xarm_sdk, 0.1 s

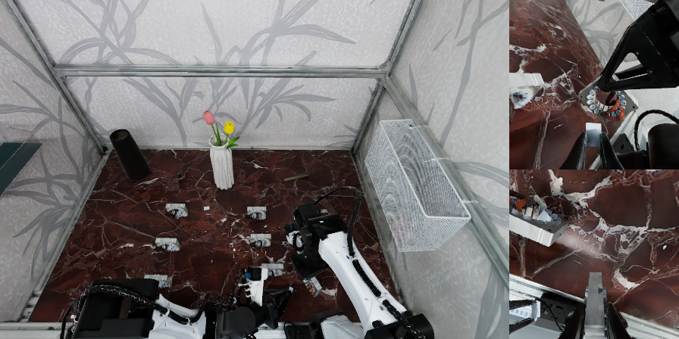R 155 -267 110, -3 -1 -100, 44 -90 0, 22. L 100 -202 92, 53 -81 -24, -46 -51 73, 14. Camera -102 -110 867, 64 -1 -76, 0 -100 1
right.set_servo_cartesian([155.3, -267.4, 110.2, -179.7, 1.7, 26.4])
right.set_gripper_position(201)
left.set_servo_cartesian([99.7, -202.1, 91.8, 108.1, -39.9, 21.2])
left.set_gripper_position(125)

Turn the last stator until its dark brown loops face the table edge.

right.set_servo_cartesian([157.4, -266.4, 120.8, -180.0, 0.1, 26.4])
right.set_gripper_position(109)
left.set_servo_cartesian([103.5, -218.6, 106.2, 101.4, -36.1, 28.4])
left.set_gripper_position(113)
